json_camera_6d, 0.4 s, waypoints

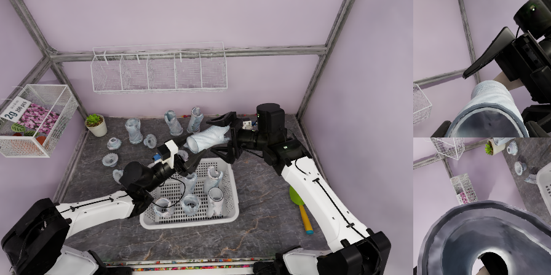R 18 -4 671, -88 -9 46, 15 88 45, 88. L -32 21 661, 78 -62 2, 59 73 -36, 59. Camera 876, -1 -64 -77
{"right": {"position": [0.018, -0.004, 0.671], "rotation": [0.448, -0.464, 0.764, 0.150, 0.882, 0.447], "gripper": 0.088}, "left": {"position": [-0.032, 0.021, 0.661], "rotation": [-0.203, -0.294, -0.934, 0.586, 0.728, -0.356], "gripper": 0.059}}

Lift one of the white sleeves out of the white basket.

{"right": {"position": [0.017, -0.006, 0.678], "rotation": [0.454, -0.458, 0.764, 0.145, 0.884, 0.444], "gripper": 0.085}, "left": {"position": [-0.032, 0.020, 0.660], "rotation": [-0.203, -0.293, -0.934, 0.586, 0.728, -0.356], "gripper": 0.018}}
